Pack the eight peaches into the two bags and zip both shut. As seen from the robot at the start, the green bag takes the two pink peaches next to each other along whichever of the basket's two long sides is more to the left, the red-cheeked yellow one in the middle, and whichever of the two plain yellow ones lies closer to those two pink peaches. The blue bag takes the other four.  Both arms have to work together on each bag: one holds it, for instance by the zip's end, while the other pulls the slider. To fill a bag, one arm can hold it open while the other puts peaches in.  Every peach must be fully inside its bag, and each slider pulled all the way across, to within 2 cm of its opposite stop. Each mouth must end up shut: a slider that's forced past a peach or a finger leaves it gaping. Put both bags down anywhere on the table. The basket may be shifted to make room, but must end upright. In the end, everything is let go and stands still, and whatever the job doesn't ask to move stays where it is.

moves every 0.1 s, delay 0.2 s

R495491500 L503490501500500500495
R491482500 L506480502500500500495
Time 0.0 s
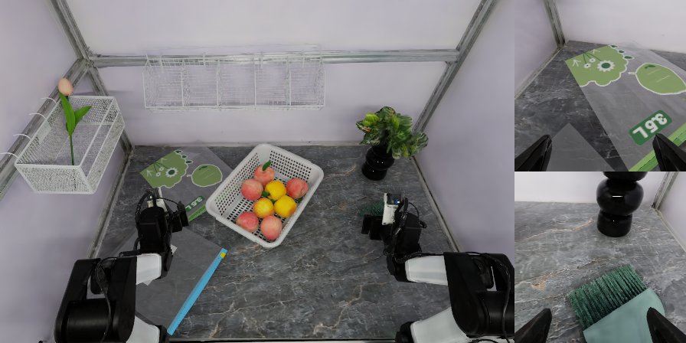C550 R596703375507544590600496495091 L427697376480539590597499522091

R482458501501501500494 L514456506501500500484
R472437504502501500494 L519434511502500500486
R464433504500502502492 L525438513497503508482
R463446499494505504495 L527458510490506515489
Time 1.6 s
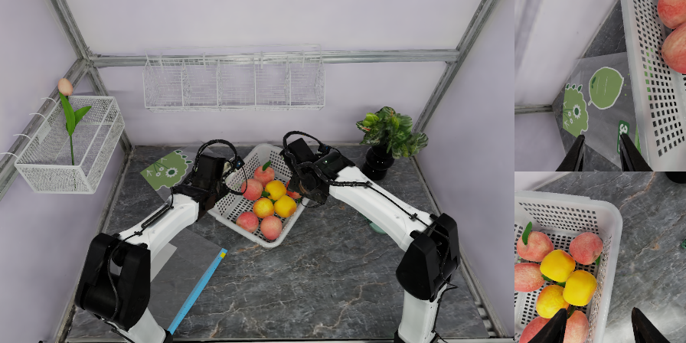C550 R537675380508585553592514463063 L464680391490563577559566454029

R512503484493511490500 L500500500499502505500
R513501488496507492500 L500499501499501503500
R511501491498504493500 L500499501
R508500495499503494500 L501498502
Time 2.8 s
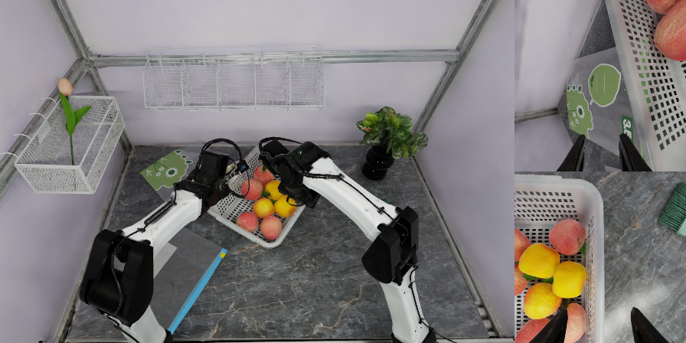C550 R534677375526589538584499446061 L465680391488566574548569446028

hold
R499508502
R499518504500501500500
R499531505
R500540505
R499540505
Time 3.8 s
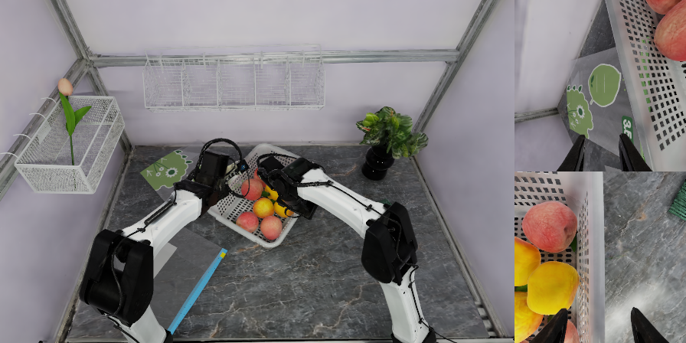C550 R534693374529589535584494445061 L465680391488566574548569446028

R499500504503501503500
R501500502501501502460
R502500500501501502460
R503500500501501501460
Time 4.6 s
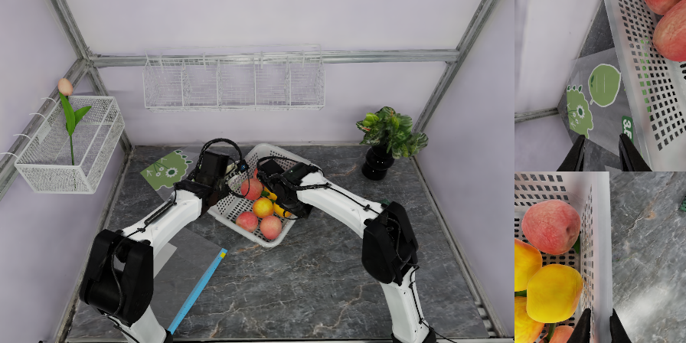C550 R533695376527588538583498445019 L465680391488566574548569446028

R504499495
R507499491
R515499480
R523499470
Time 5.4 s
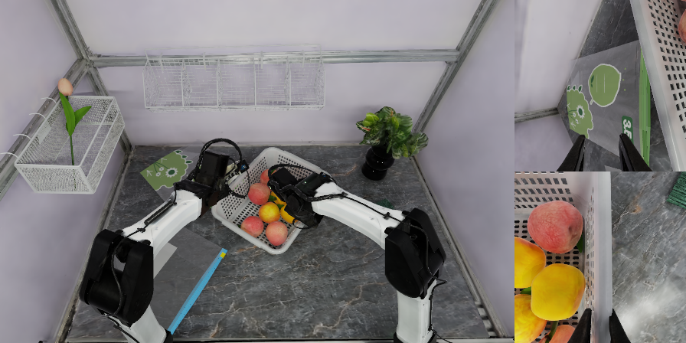C550 R540695368524588541582504443018 L465680391488566574548569446028

R532499459496498496490
R532499458496497496490
R531500458496497496490
R532500458496497495490
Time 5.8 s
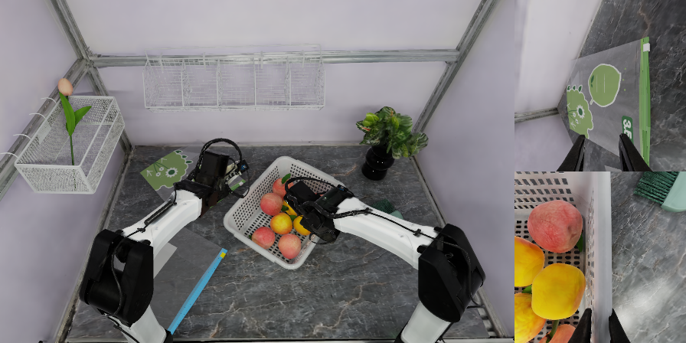C550 R550694357524588541581505442017 L465680391488566574548569446028

R531500458496496495490
R532501458496496495490
R533501458495496494490
R534500458495497493490
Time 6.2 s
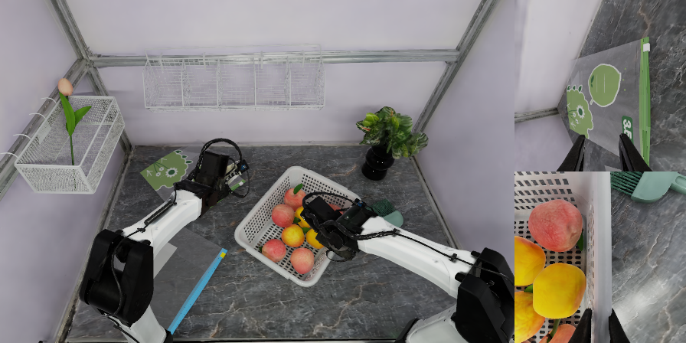C550 R558694346522588542581507442017 L465680391488566574548569446028

R531501461495497493490
R529501464494497493490
R524502472494497492490
R520502478494497492490
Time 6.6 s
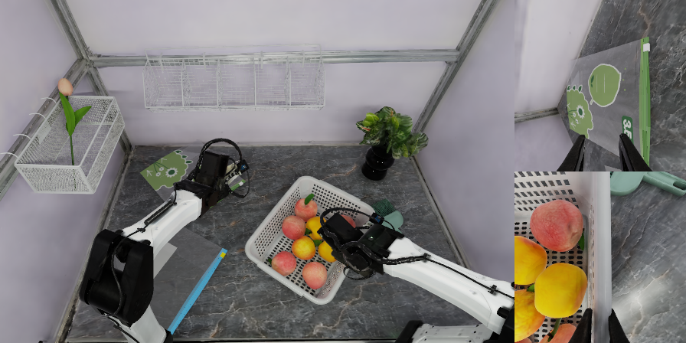C550 R566694335521588543581509442017 L465680391488566574548569446028

R515503484494497492490
R513503486494497491490
R512503488494497491490 L500506499
R511503488494497491490 L499512499
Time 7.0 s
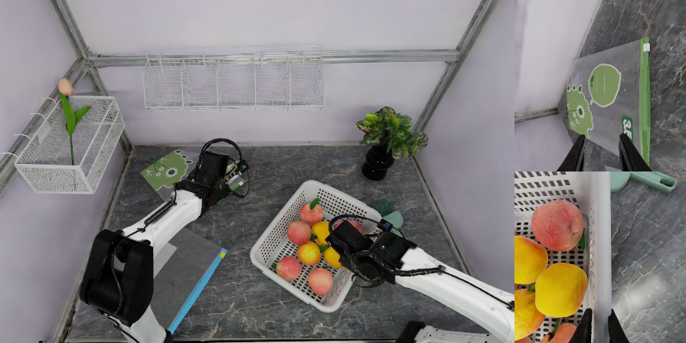C550 R569693332520588543581510442016 L465680391488566574548569446028

R512503489494496491540 L498528497
R512503489494496491540 L497545494
R510494491495497492534 L496556492
R503484498498498497505 L496555494
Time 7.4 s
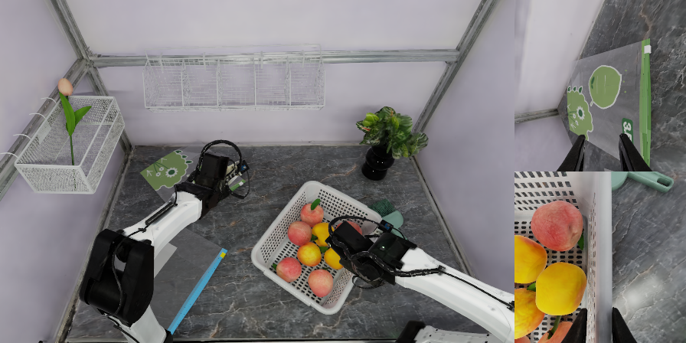C550 R570694330523589541581506442040 L465683391488565575548570447028

R497466505 L497543498
R493451510 L497533500504500499500
R483453525496490505508 L498521502504500499500
R478464535489479508508 L498514501504500499500
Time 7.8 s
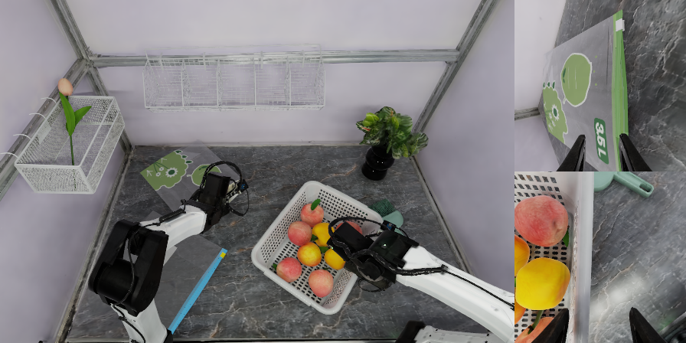C550 R572689328527589537583498445059 L464701388487568572547568444028

R469480548486467511513 L498508501
R458489556487457516509 L497506499
R447491562493448520514 L497506497
R441488568500444523510 L496508496
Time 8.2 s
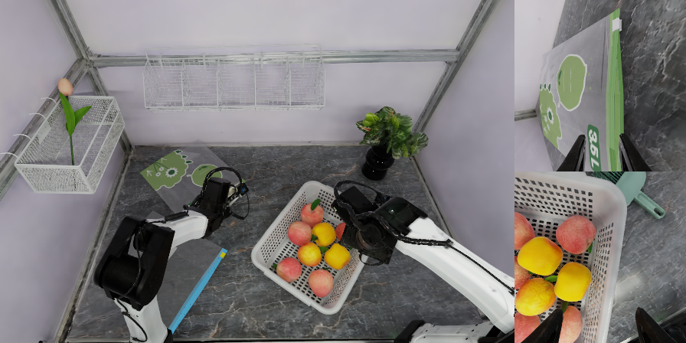C550 R568679339518593531591496458072 L464704389488565575548570447028

R443493564508448523511 L495509495
R446497560513453523506 L496508495
R456509545513467518500 L498504497
R465515537511479514500
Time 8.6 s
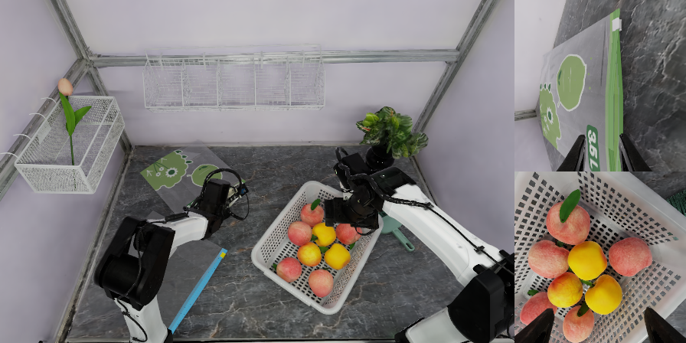C550 R557680355490597524600509502088 L464705389488565575548570447028

R474514528509488511500
R480511522507494509500
R484503519507496508500
R486497517507498508500
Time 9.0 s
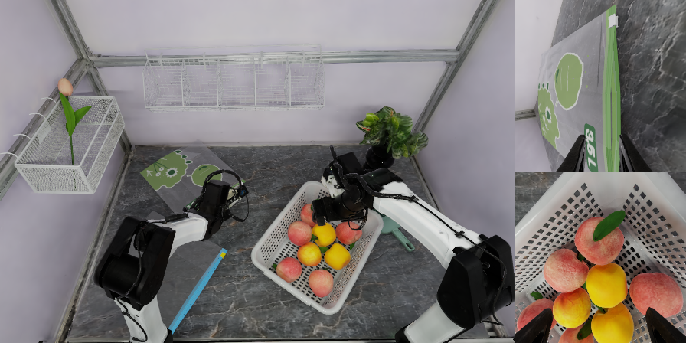C550 R550687361478595524596516523089 L464706388488565575547570447028

R488494516506499508500
R489494514505499508500
R490494513504499507500
R490495512504499507500
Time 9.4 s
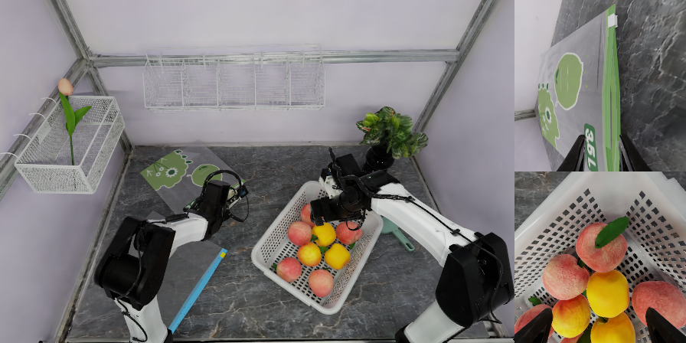C550 R549689363477594526595516525089 L464706388488565575547570446028

R491495511504499506500
R494496509503499504500
R497498506
R500499504
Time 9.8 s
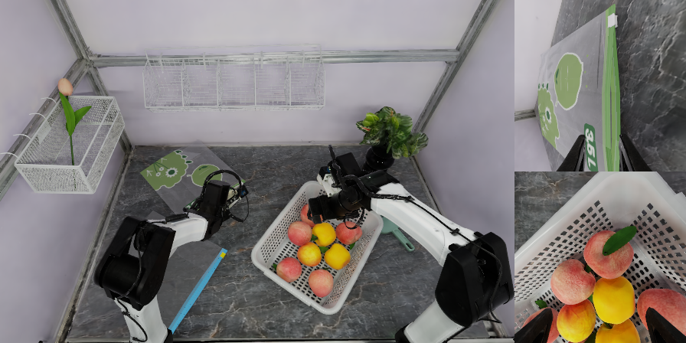C550 R547688364472592528594520527089 L464706388488565575547570446028

R500499502
R501498501
R500498501
R500498501
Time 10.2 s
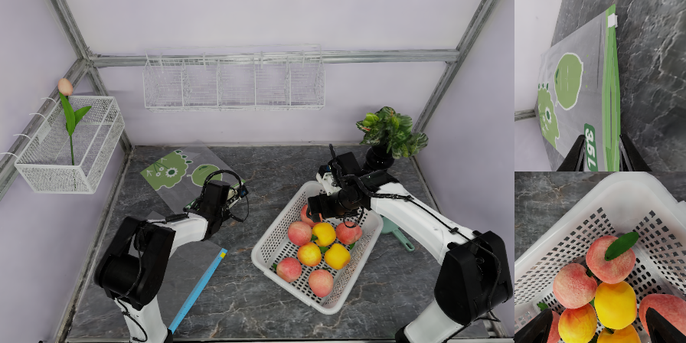C550 R546688366471591529594521527089 L464706388488565575547570446028

R500498501
hold
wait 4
R501501499
R501501498
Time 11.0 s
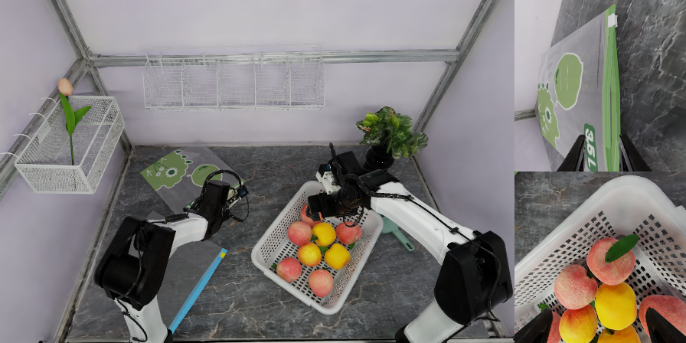C550 R546687366471591529594522527089 L464706388488565575547570446028

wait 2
R504505505499499501500 L499502502
R508510511498497502500 L497504503
R508519516498496503495 L494510507
R503524518498496503495 L491515511500499500500
R493526516500495504500 L491517514
R486527514502496504500 L495514515
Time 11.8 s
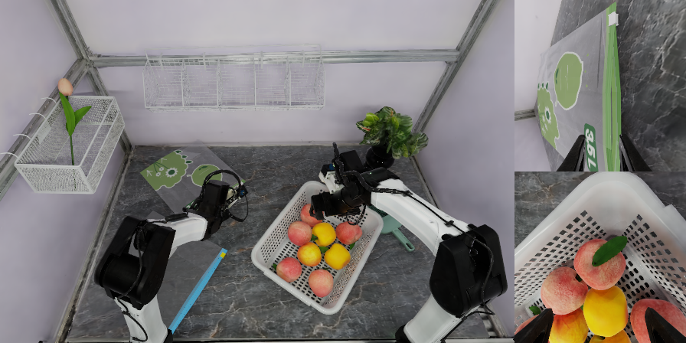C550 R550692369471592526594522527087 L463707389488566574547570446028

R484527513503497503500 L498507518
R485530511502498503500 L501503521503500499500
R486531509 L501500522504500499500
R485529506 L501499520504500499500
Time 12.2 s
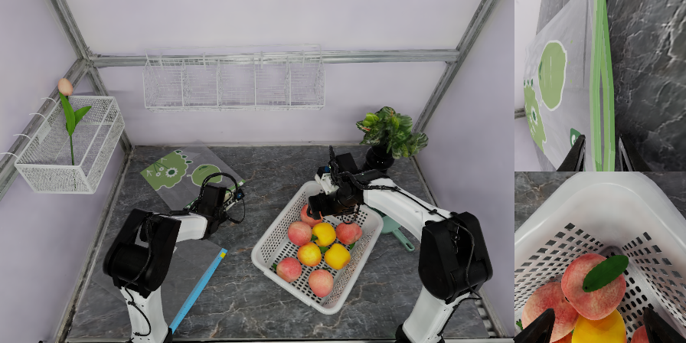C550 R548700374469592525593523529085 L460714390486568572547568444028

R486522503 L500498516504501499500
R490517501 L500497513503500499500
R495514499 L501496512503500499500
R496511498 L501495511503500499500
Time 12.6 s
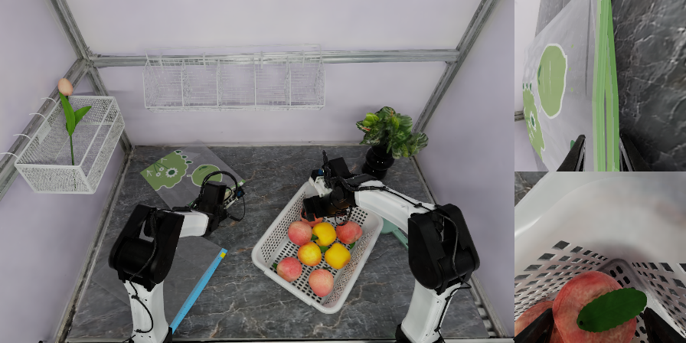C550 R545706376468591525592524531085 L460715393486568572548569445028

R497510497499501501472 L501496510503500499471
R497509497499501501472 L501496509503500499471
R498509496499501500484 L501496509503500499490
R498509495499501500487 L501497508
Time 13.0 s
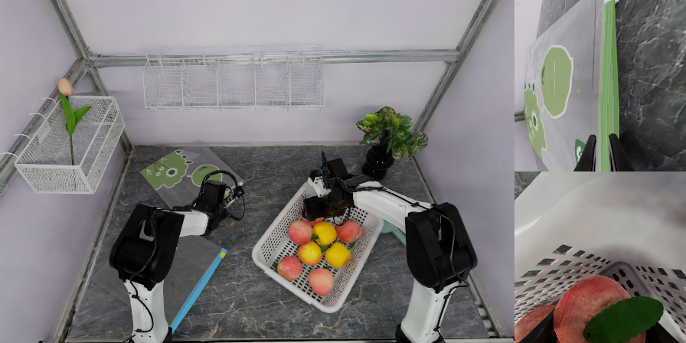C550 R544707377467591526592524531072 L460715394487567573548569445005

R498508495498501500487 L501496507
R498506495498500500487 L501494506
R500497494 L501487506
R502488493 L502481506
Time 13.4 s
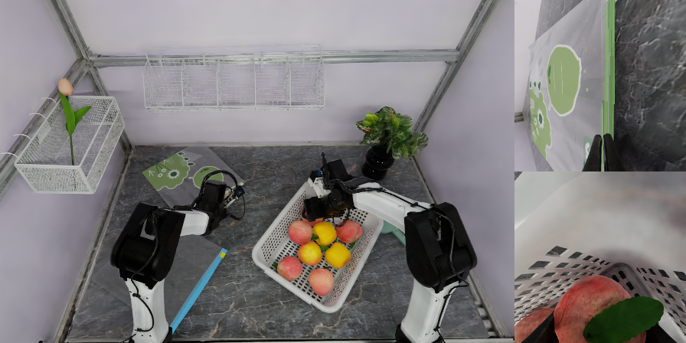C550 R544708377467590527592525530070 L460716395487567573548569445001

R506467490 L505463506
R510446487 L506446506503500500500
R511427485 L508430505504500500500
R510414489 L510419505506501499500
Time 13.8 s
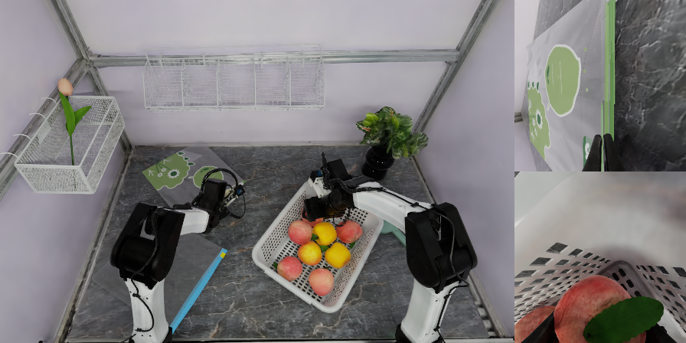C550 R545707376468591525592525529070 L460714395487569571548567444001

R498421489513491497490 L514419504507501499500
R488435486521483491490 L516424502506500499500
R473453485530476485490 L523435499500506498500
R459461488538471481490 L529445493494512497500
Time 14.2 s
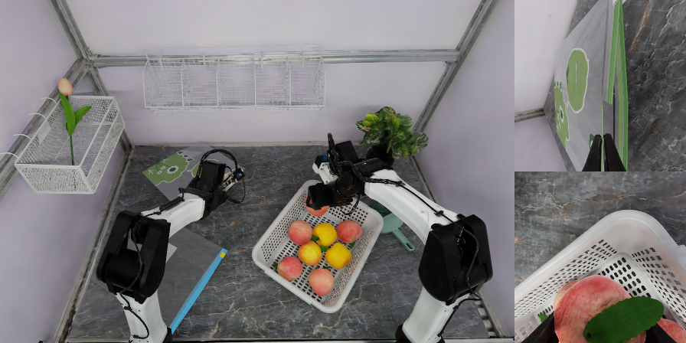C550 R544686374467590529592523533070 L460694398484567573548569446001

R455466495544471481490 L535456486486520496500
R455462504548474482490 L539465480481526496500
R455455512551478485490 L542474477477530495500
R453448515553480487490 L543489474473531496500
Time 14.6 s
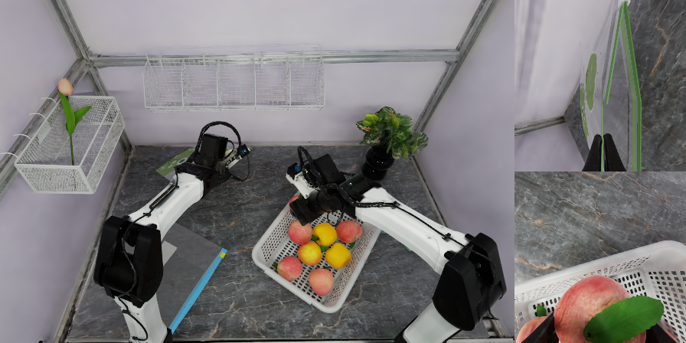C550 R529681365470585544577494564070 L467673403494566575546569444001

R452445514553483489490 L542502471470531497500
R451442513552486491490 L541506468469531497500
R451440512550490494490 L536506465472528497500
R451443511548493496490 L531504464474525496500
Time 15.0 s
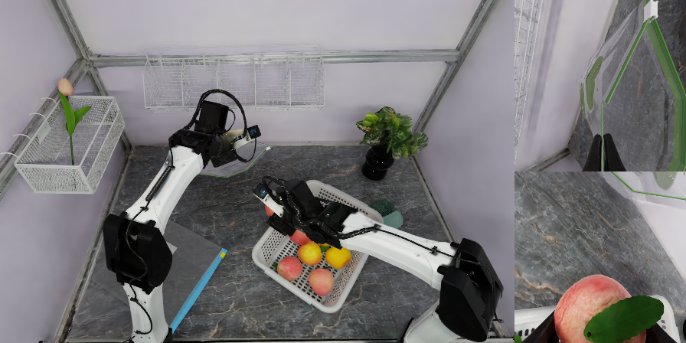C550 R513677364466565568553454571070 L479658405518573566532559426001

R457452510541497497490 L523509463477519498500
R464457509536500499490 L517513465479514499500
R477459509528502501490 L510520466481510501500
R486460509522503503490 L506521470484506501500
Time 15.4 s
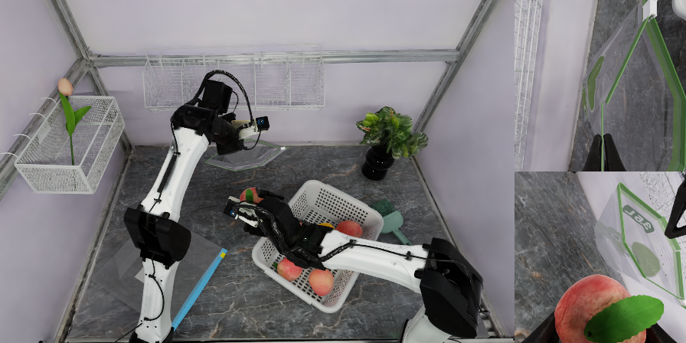C550 R495669363459538583540426554070 L488652404535578552518549415001

R495463508515503505490 L504520473486504502500
R499467507511503505490 L504515477489503502500
R500472506508503505490 L503505479492503501500
R500476505506503505490 L503504481493503501500
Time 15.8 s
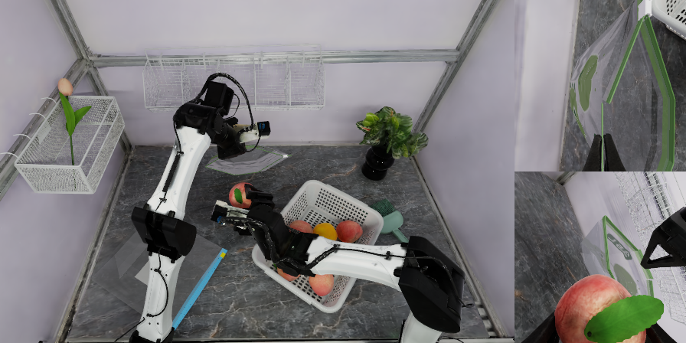C550 R490665364459525588538417541070 L489656401537582544515541410001

R500478504505502504490 L502503484494502501500
R500479503505502504490 L502501488496501500500
R499480503504501504490 L502499492
R499483502503501504490 L502498495
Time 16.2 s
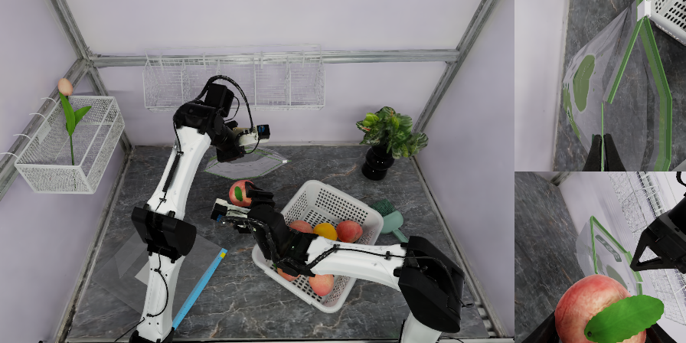C550 R490664365460522589538416538070 L489658398536585539513536408001

R500488501502500503490 L502496497
R501494500 L501494498
R501497500 L500495499
L500496500
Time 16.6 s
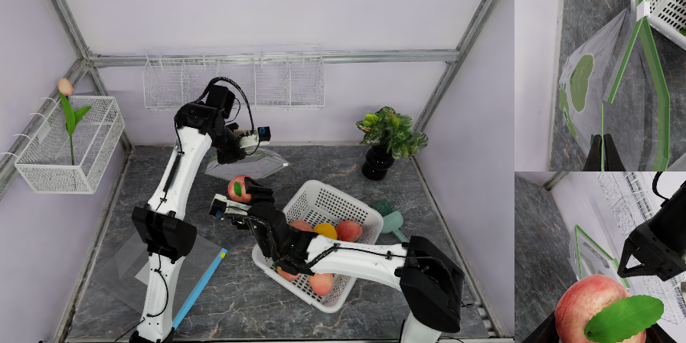C550 R490659366460518590542416535070 L490659396536586536512534407001

L500498501
L500501502
R501498500 L500502502
L500502502
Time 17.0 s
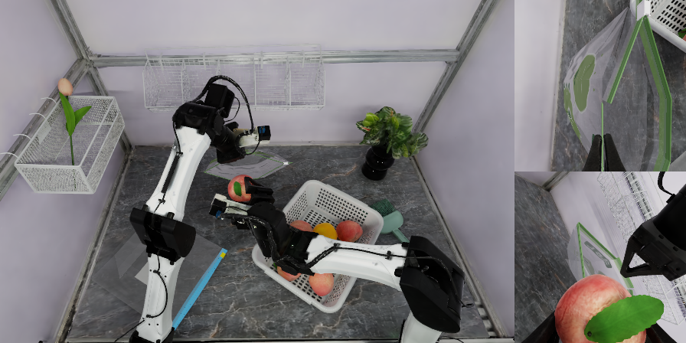C550 R490659366460518590542416535070 L490657396537585537512535407001

L500502502
L500502502
L500502502
L500502502
L500502502
L500502502
L500502502
L500502502
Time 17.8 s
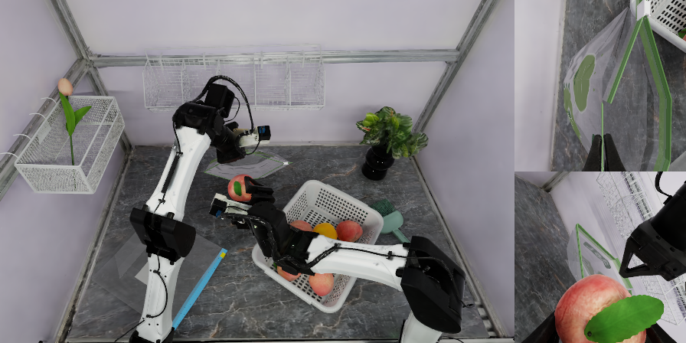C550 R490659366460517590542416535070 L490657396537585537513535407001

L500502502
L500502502
L500502502
L500502501
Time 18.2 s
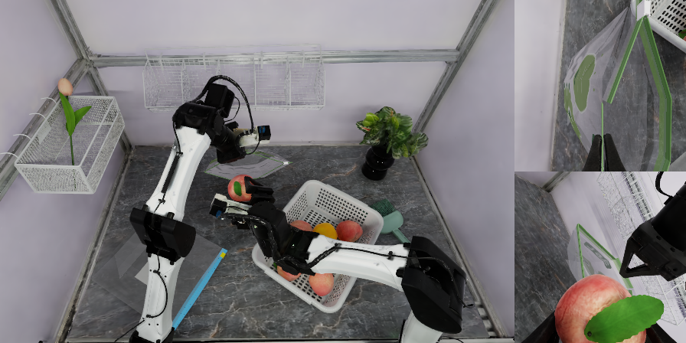C550 R490659366460518590541416535070 L490657396537585538513535407001

L500504501
L500505501
L500505501
L500504501
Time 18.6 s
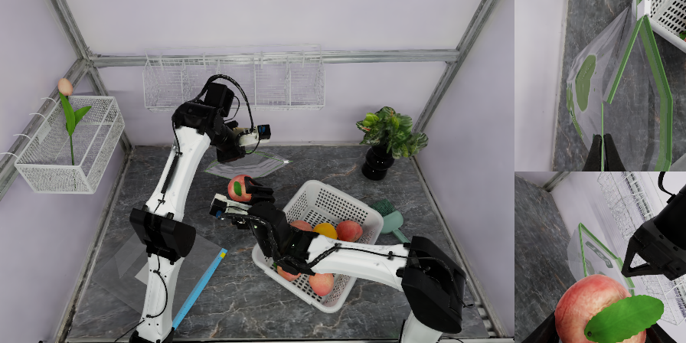C550 R490659366460518590541416535070 L490656396537585538513536408001

hold
hold
L499498498
L499499498
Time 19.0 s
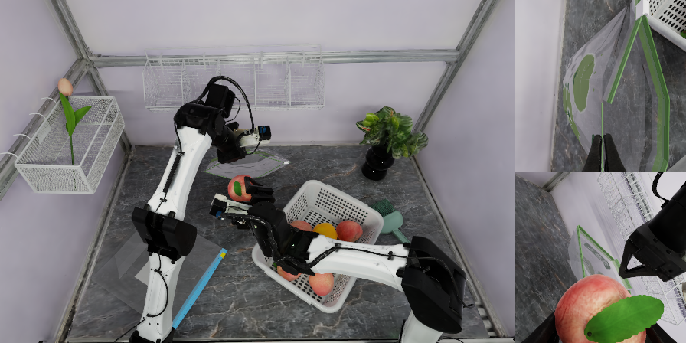C550 R490659366460518590541416535070 L490658397537585538513535407001

L499499498
R500500498 L499498496
R500499497 L499497494
R500496493 L498494491
R499494490 L498486488
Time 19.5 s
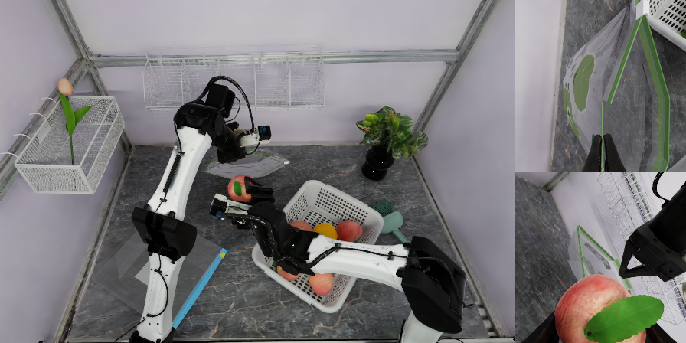C550 R490659366460518590541416535070 L490659397537585537513535407001

R499493489 L498478489505500499500
R499494490 L499475490506501499500
R500497494 L500478494506501499500
R501499496 L501484497505501499500
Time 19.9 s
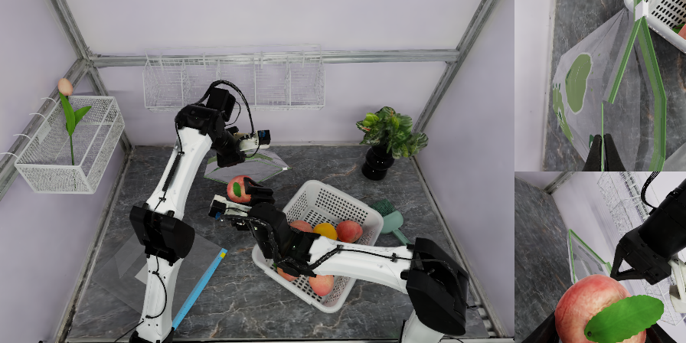C550 R490657364459518589541416536070 L489660394536587534513531406001

R501499497 L501487498504501499500
R500499497 L501487498504501499500
R500498497 L501487497504501499500
R500498497 L501487497504501499500
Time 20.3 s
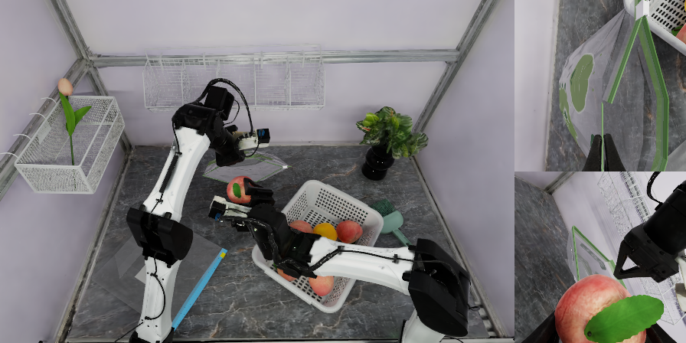C550 R490657363459518589541416536070 L489659393536587535513532406001

R500498498 L501488497504501499500
R500498499 L501490498503501500500
L501495499
hold
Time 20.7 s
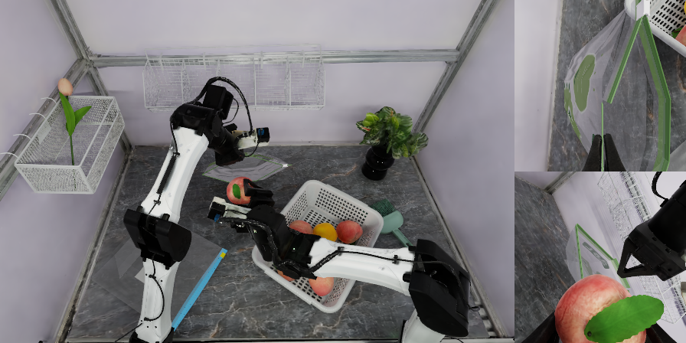C550 R490657362459518590541416535070 L489656393537585537513535407001

L500503501
L499503501
L499503501
L499506501
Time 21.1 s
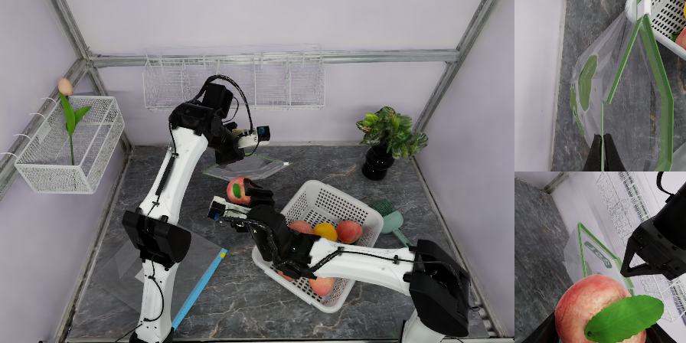C550 R490657362460518590542416535070 L489654393538584538513536408001

L499509501
L500510501
L500509502
L500508501
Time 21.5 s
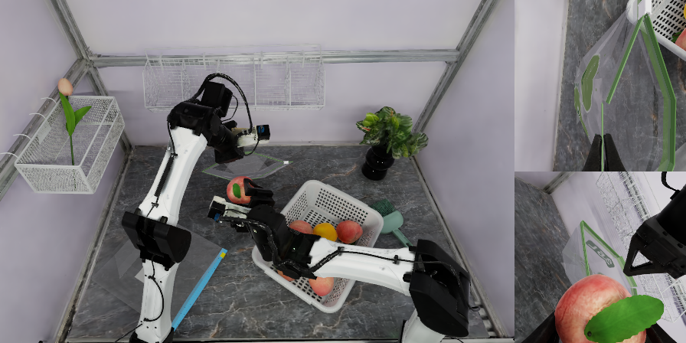C550 R490657362460518590542416535070 L489653392538584539512537408001

L500504501
hold
L500498500
L500498500
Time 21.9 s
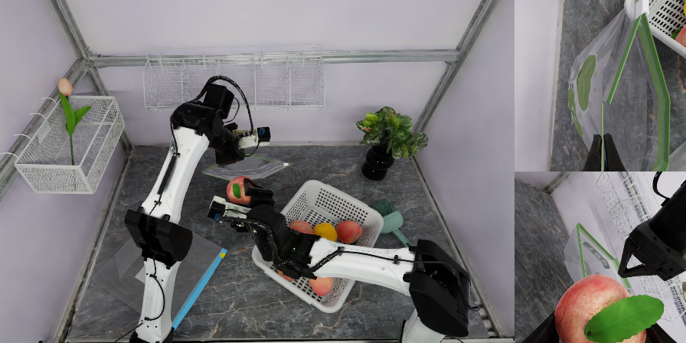C550 R490657362460518590542416535070 L489656393537585537512535407001

L500498500
L500498500
L500498500
R500500506 L500498500
R500499513 L500498500
R500497529 L500498500
R499498543 L500498500
R500511548498501497490
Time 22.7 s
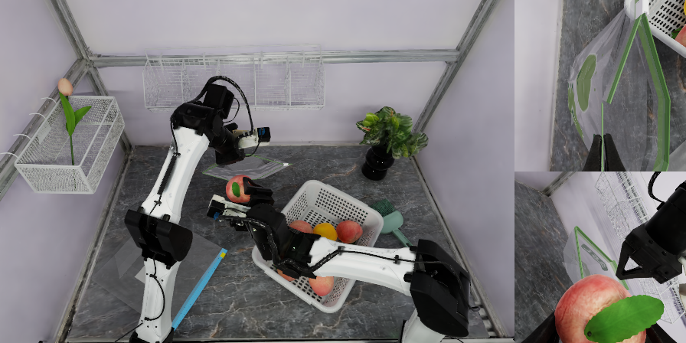C550 R489654363459516590543417535070 L489656393537585537512535407001

R497527543497500494490 L500498500
R495542528496498493490 L500499498
R494548517496497494490 L500499498
R495551513496497495490 L500499498
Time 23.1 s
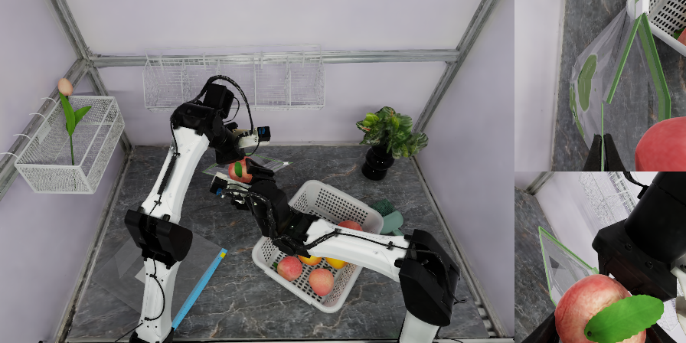C550 R490652376461515591546418533070 L489655393537585538512536407001

R497553513495498495490 L500499498
R500555517493499494490
R502554520490500493490
R502552522489500493490
